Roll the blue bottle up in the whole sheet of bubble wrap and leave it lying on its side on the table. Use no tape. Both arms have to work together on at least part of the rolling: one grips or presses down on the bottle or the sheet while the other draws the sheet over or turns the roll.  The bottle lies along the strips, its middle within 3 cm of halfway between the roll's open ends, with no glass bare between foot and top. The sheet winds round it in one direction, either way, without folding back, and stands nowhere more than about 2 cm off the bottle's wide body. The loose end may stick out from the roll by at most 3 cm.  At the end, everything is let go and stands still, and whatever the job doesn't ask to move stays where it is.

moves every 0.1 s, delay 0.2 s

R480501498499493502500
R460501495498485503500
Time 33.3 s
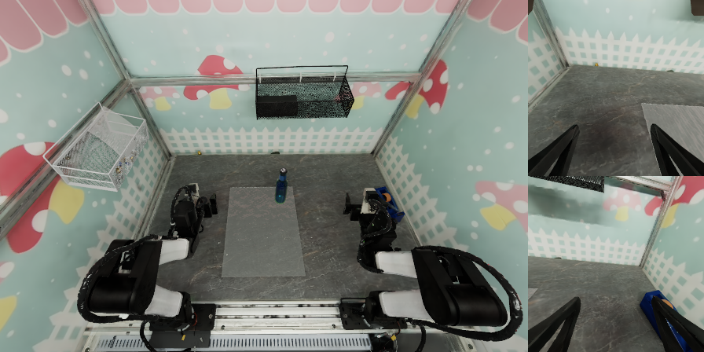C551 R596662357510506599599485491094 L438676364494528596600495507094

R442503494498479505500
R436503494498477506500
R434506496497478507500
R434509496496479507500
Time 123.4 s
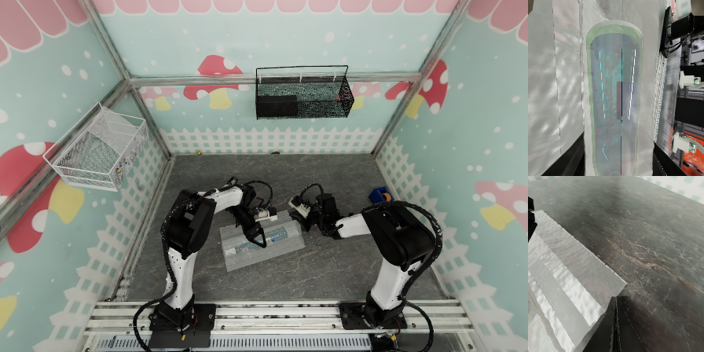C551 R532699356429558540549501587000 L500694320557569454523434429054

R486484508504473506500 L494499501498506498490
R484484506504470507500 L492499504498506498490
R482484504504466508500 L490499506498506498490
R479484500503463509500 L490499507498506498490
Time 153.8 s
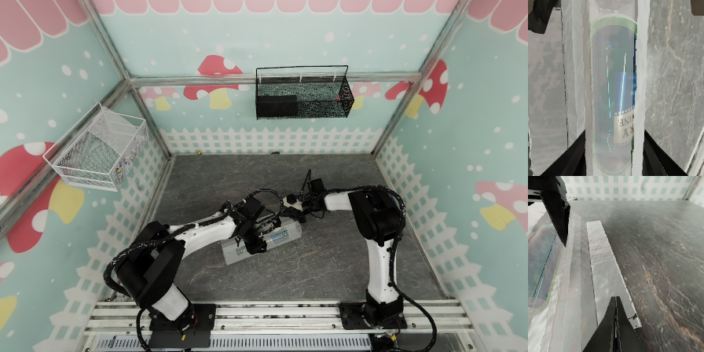C551 R521699356411544492492502600000 L498694320541591503536486408055

R507511502499503494500 L503485492469501486490
R507511502499503494500 L504486490471501486490
R507512502499503494500 L504486489473500487490
R507511502499503495500 L505490485477500489490
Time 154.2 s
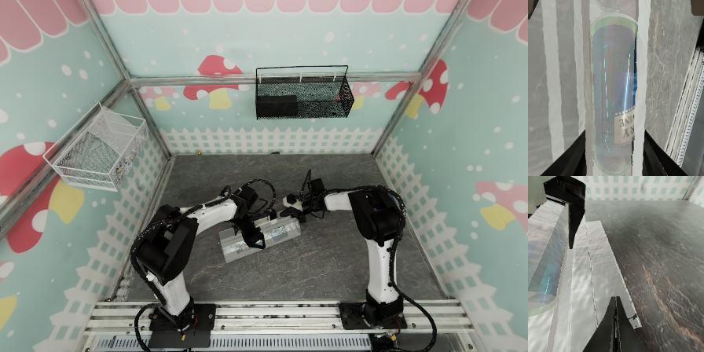C551 R521699356411544492492502600000 L498694321550584480534459415055

R507512502499503495500 L506494484480500490490
R507512502499503494500 L508495481486500492490
R507511502499503494500 L509495478490501494490
R507512502499503494500 L508496477492501496490
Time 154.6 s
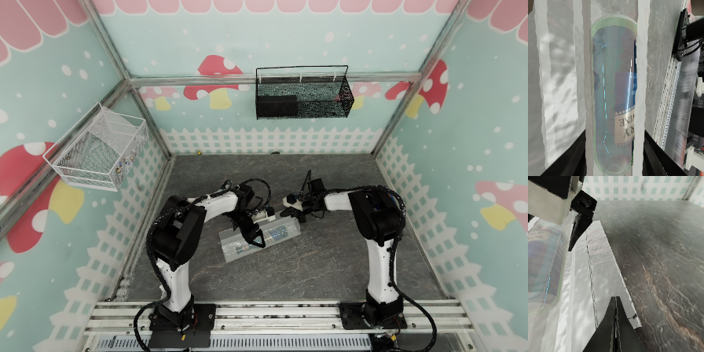C551 R521699356411544492492502600000 L498693321557575467531443424055

R507511502499503495500 L508496475493501497490
R507511502499503495500 L507497478495501498490
R507512502499503494500 L505498482497502499490
R507512502499503494500 L504500486
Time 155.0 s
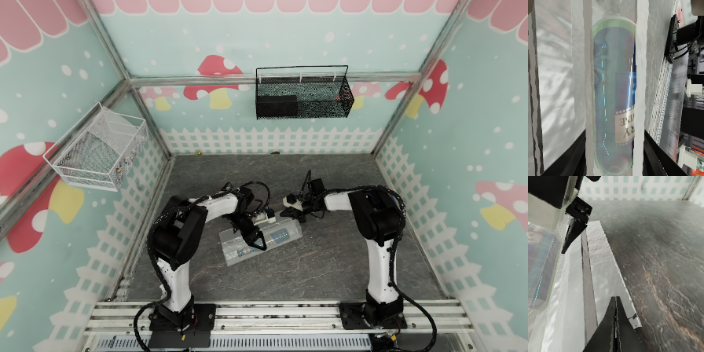C551 R521699356411544492492502600000 L500694317560572463530438428055

R507511502499503495500 L502502488499502500490
R507512502499503494500 L502502488
R507512502499503494500 L501502489
R507512502499503495500 L501502490
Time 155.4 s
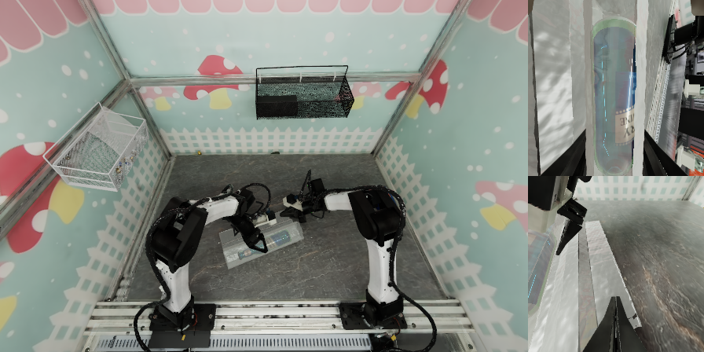C551 R521699356411544492492502600000 L501694316560571463530437428055

R507511502499503495500 L501502490
R507511502499503494500 L500502490
R507512502499503494500 L500502490
R507511502499503495500 L500501491
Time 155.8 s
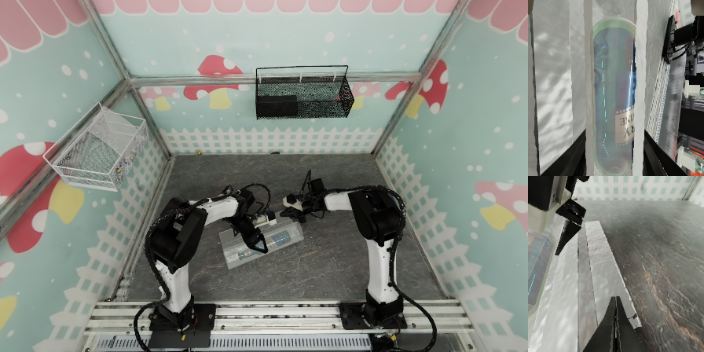C551 R521699356411544492492502600000 L501694315561571463530437428055

R507512502499503495500 L500501490
R507512502499503494500 L500501490499503501490
R507511502499503494500 L500501491499503501490
R507511502499503495500 L500501491499503501490
R507512502499503495500 L500501491499503501490
R507511502499503495500 L500501491499503501490
R504511506499503494500 L500501491499503501490
R501511511499503494500 L500501491499503501490
R500511515499503495500 L500501491
R499510517500503495500 L500501491
R500509515500503495500 L500500491
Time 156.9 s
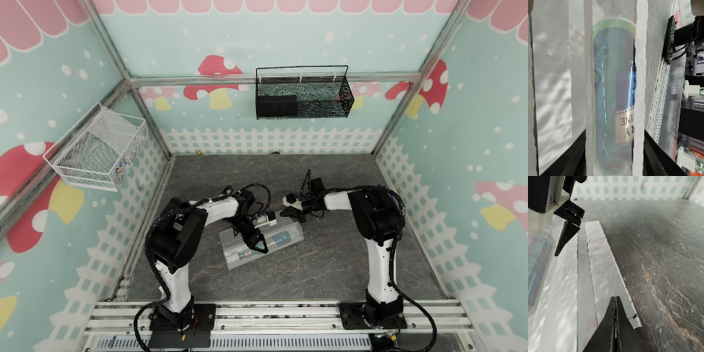C551 R520699357411544492492503600000 L501694315561571463530437429055

R502509514500503494500 L500500491
R505502514501503495500 L500500491
R508496514501503495500 L500500491
R512489513502503495500 L500500491
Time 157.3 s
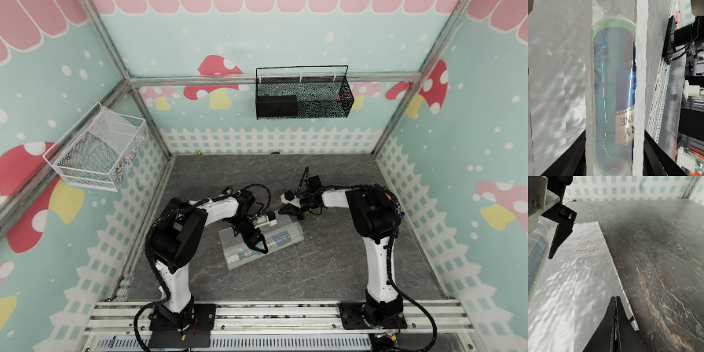C551 R519699359411544490492505600000 L501694315561571463530437429055

R515482513504503496500 L500500491
R518481511505503498500 L500500491
R522479511505504499500 L499500492
R527477509506506500500 L499500492
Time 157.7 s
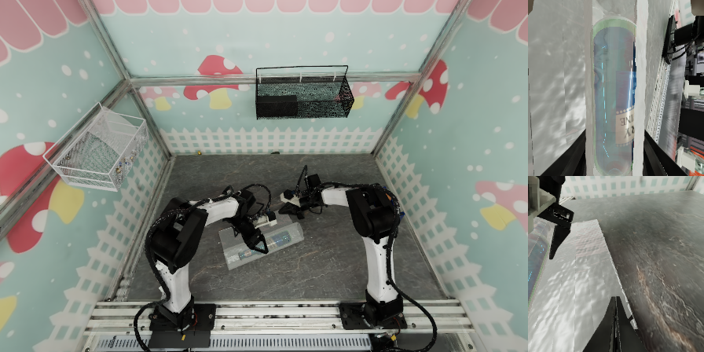C551 R520699359413547489492509599000 L501694315561571463530437428055

R529476506507507501500 L499500493
R532474502508509502500 L499500493
R532473502509510504500 L498500494
R534472500510512505500 L498500495
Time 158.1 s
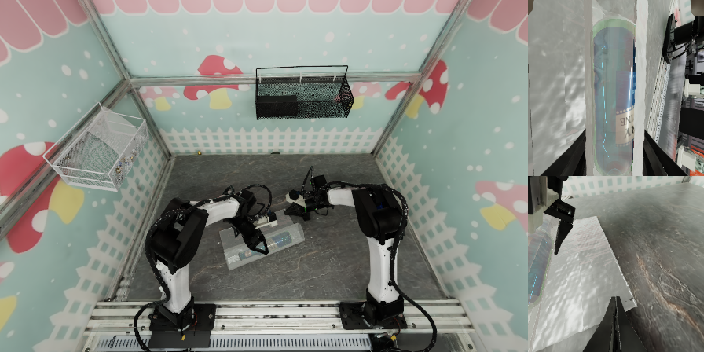C551 R527699357413549492497512599000 L502694314560571463529437428055

R534470501511514507500 L497500496
R536470499511515507500 L497500496
R538469499512516508500 L498500496
R526469506513511507500 L498500496
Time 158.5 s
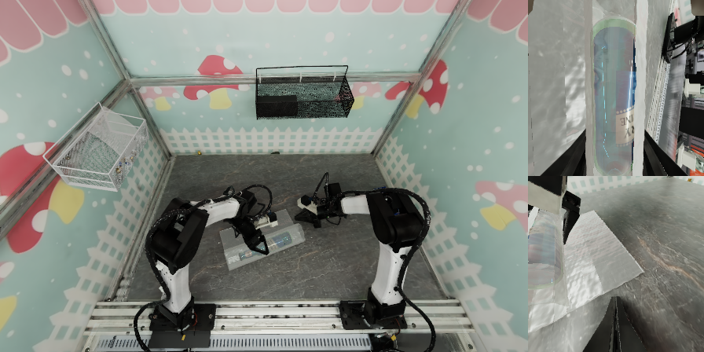C551 R538699351413550502510513599000 L502694314560571463529437428055

R513469513513506506500 L498500496
R502468519513502505500 L498500496
R500469518513500505500 L498500496
R500469517513500505500 L498500496
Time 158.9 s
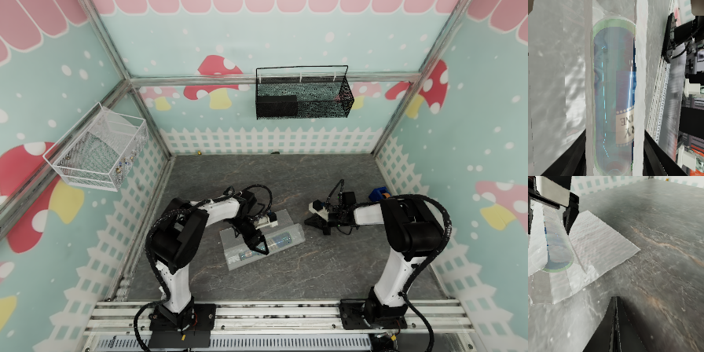C551 R547699347414549513522514596000 L502694314560571463529437428055

R500469517513499505500 L498500496
R498469515513499505500 L498500496
R498473512511499505500 L498500496
R498480509507498505500 L498500496
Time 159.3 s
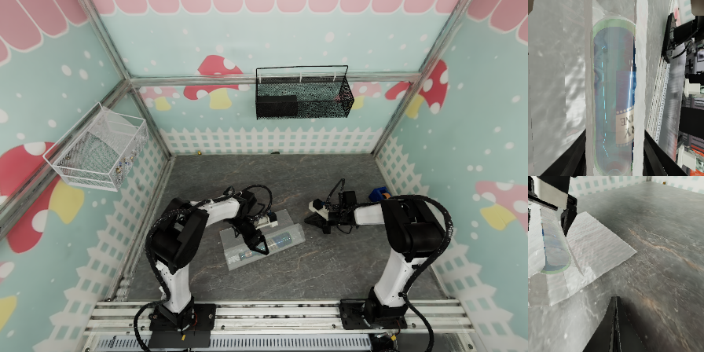C551 R547697349414549515523511597000 L502694314560570463529437428055

R499490504503498504500 L498500496
R499496501 L498500496
R499501498 L498500496
R499503498 L498500496
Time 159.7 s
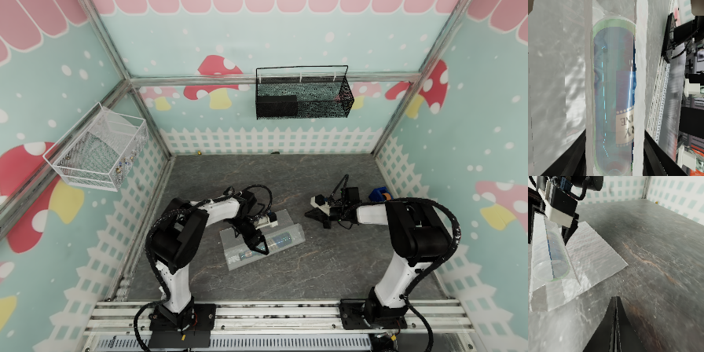C551 R547691352412544518522504597000 L502694314560570463529437428055

R500503498 L498500496
R500504498 L497500496
R500504499 L498500496
R500504499 L498500496
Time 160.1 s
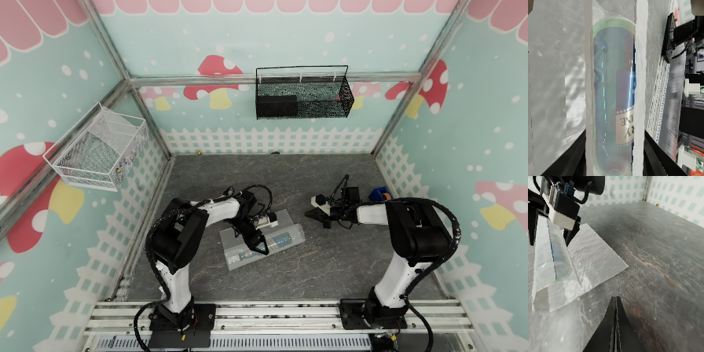C551 R546691352411543518521504598000 L502694314560570463529437428054

R500504499 L498500496
R500503499 L498500496
R500503499 L498500496
R500503499 L498499498499501500514
R500502500 L499500499499500500514
L499498499499500500522
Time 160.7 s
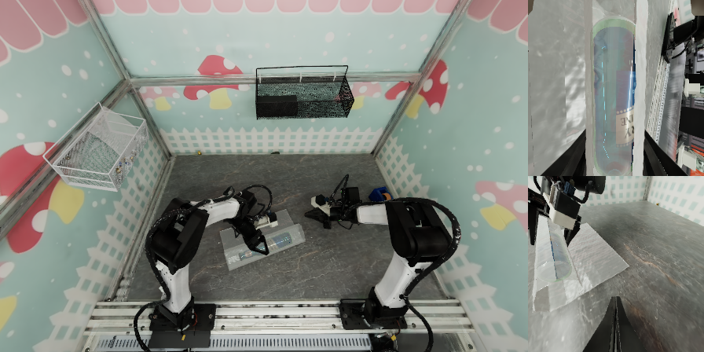C551 R546691352411543517521504598000 L502694314560570462529437428055

L498500502500500502513
L497500504501500503518
L496499507502500504513
L494496511503500504509
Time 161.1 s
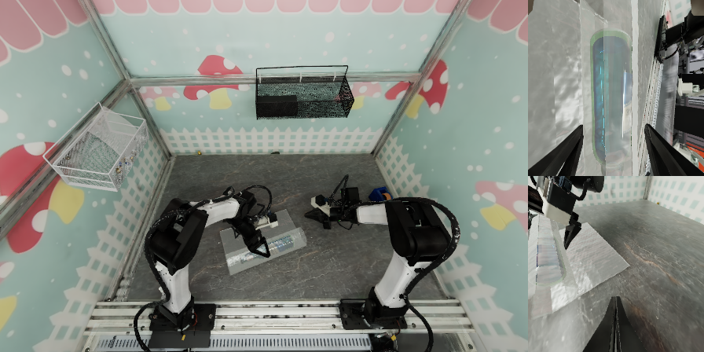C551 R547691351411543517521505598000 L502692312562567460526433430080

L492494516504500504500
L491489519504499504500
L492485521502499503500
L494483520504498503500
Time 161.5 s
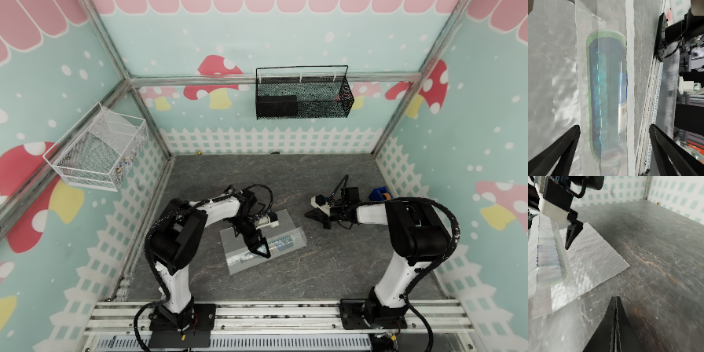C551 R546691352411543517521505598000 L502691313560569460526436428091

L497481516506498502500
L499481513512498504493
L501479515519497505493
L503477514517497502500
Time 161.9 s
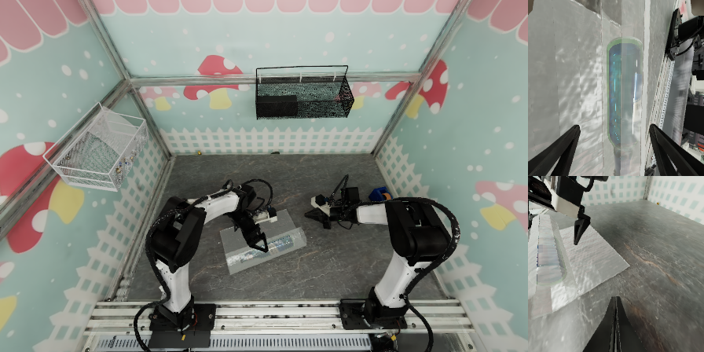C551 R546691352411543517521505598000 L499691319555576465530443424090

L504478511511497500500
L503483508504496498500
L502486505501496498500
L504484503500496496500
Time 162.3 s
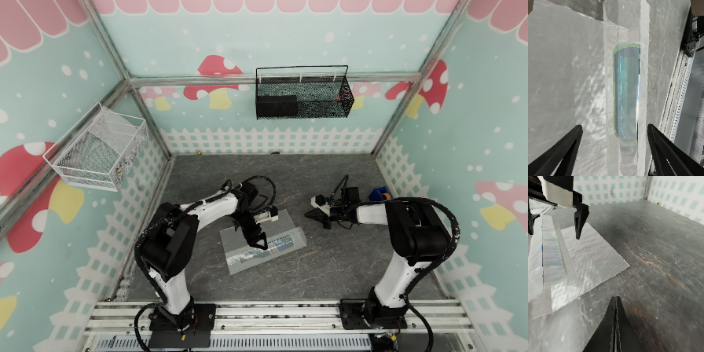C551 R546691352411543517521505598000 L499690321550583476532457416085

L504484502499497496500
L504484502500497496500
L504485502500498496500
L505488502500499496500
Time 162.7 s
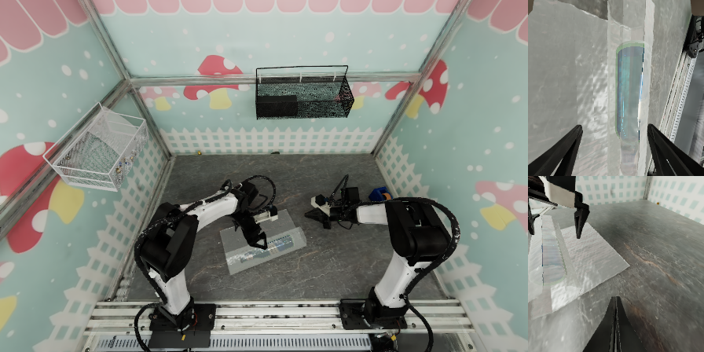C551 R547691352411543517521505598000 L499689322550584477534457416085

L504492501500500497500
L502497500
hold
hold
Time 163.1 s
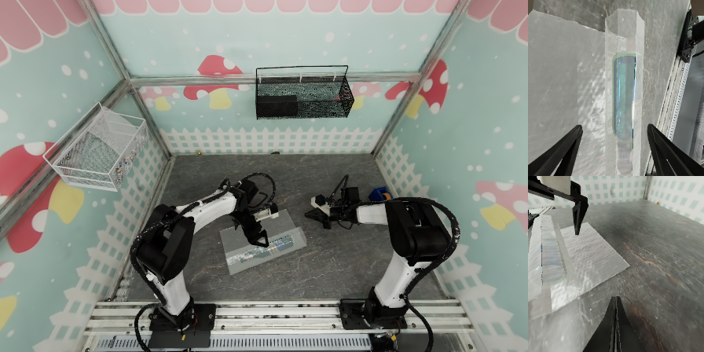C551 R547691352411543517521505598000 L500686322553582479533457416085

hold
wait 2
L501502496501500500495
L503503491501500501495
L504506488501500501493
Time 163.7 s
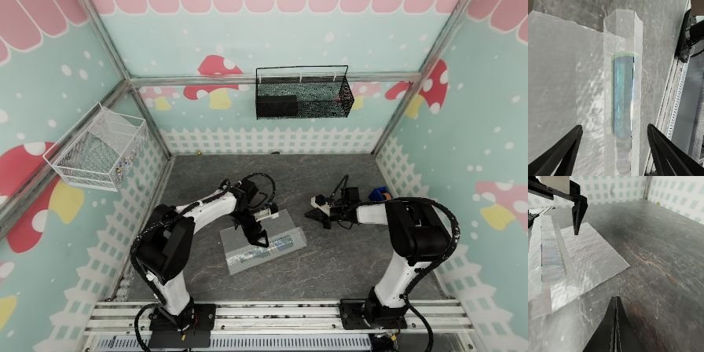C551 R547691352411543517521505598000 L500686322553582478533456416084

L504510485501500501495
L504513486501500502495
L503514488
L503514491501500501495
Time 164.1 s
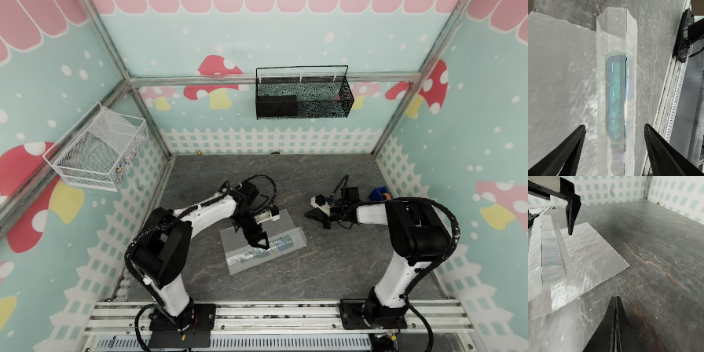C551 R547691352411543517521505598000 L501686319553582478533456416076

L503515492
L503516491506500503500
L503517490510500505500
L502517491517499508500
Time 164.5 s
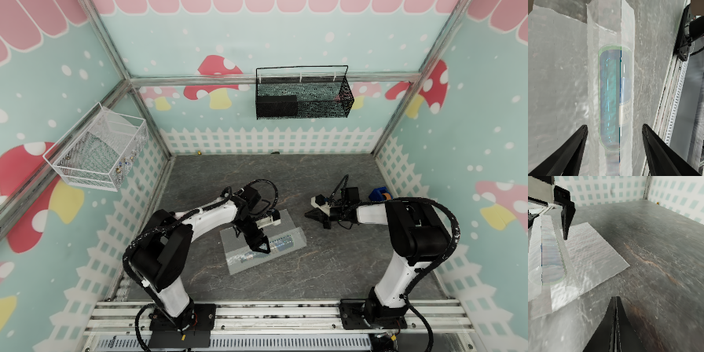C551 R547691352411543517521505598000 L502688316553582478533456416071

L501517496523498510500
L500517501526498511500
L498517505527497511500
L497515510528496511500
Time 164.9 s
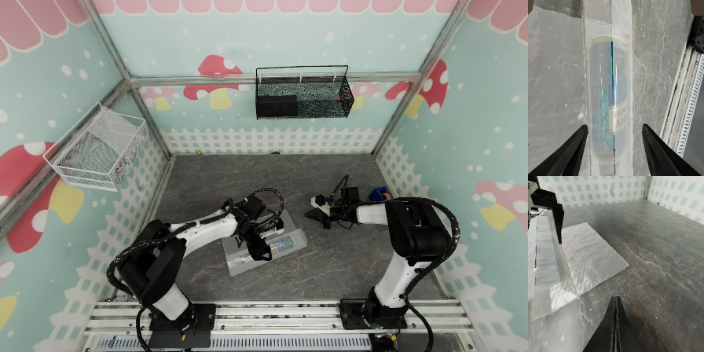C551 R547691352411543517521505598000 L503691311549587490533472410071

L496514512529496511500
L496510513529496511500
L496508514529496511500
L496505515527495509489
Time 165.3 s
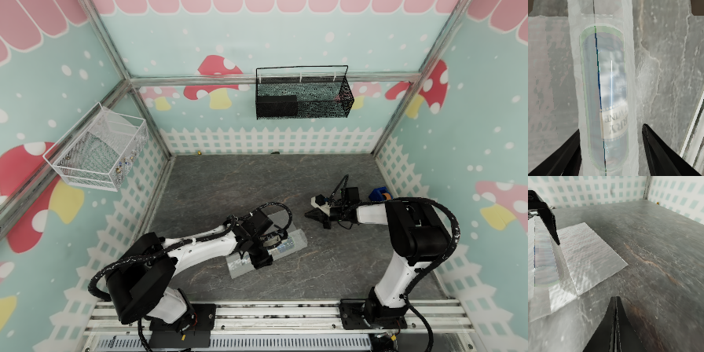C551 R547691352411543517521505598000 L503694310540591512533498406071

L496503515525495508489
L496502514523495507485
L494503516523495507490
L493503516522495507484
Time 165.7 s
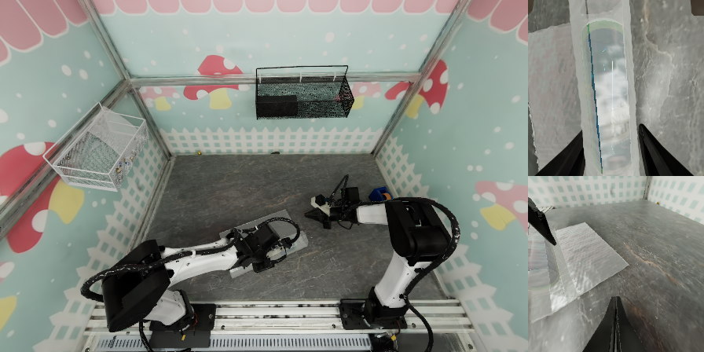C551 R547691352411543517521505598000 L504695310533590530531520407060

L492504515520495506485
L492505514515495505486
L492505512511495504486
L492505510508495503490
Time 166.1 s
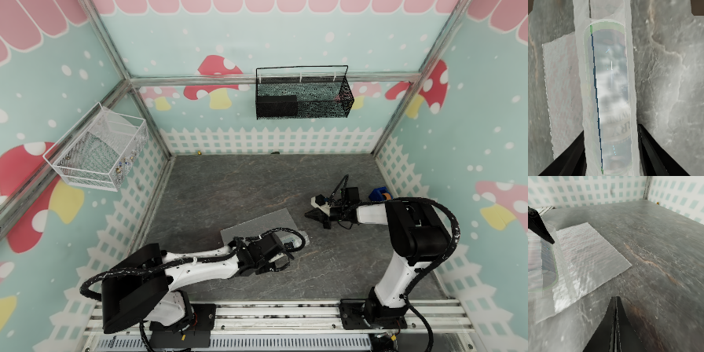C551 R547691352411543517521505598000 L504695311529585544529536411057

L492506509507496503490
L492506509506496503490
L493506508506496503490
L494506506504497503490
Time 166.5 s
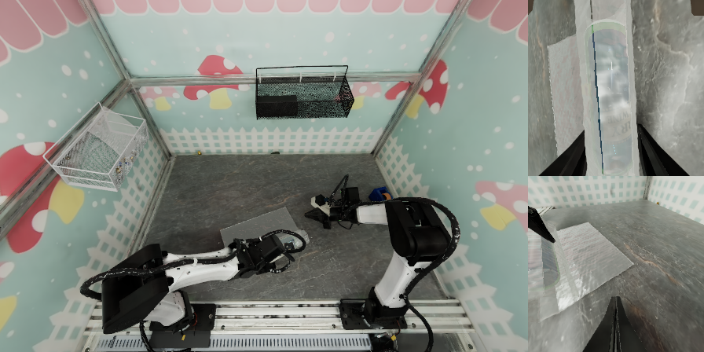C551 R547691352411543517521505598000 L504694313528583547530539413056

L494507504503498503490
L496506502
L497506499
L497506497
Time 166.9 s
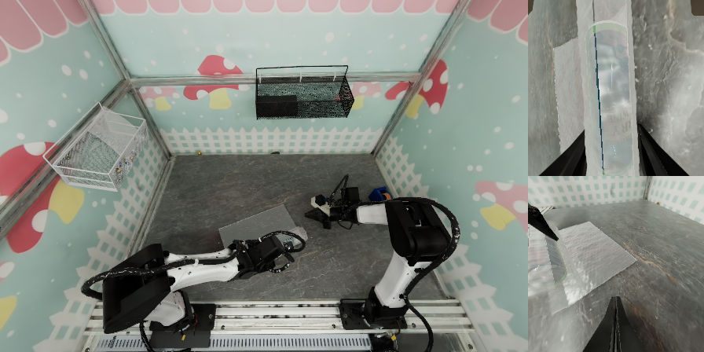C551 R547691352411543517521505598000 L503694315526581553532544416056

L497506496
L498506496497500501490
L498506495497501501490
L498505495497501501490
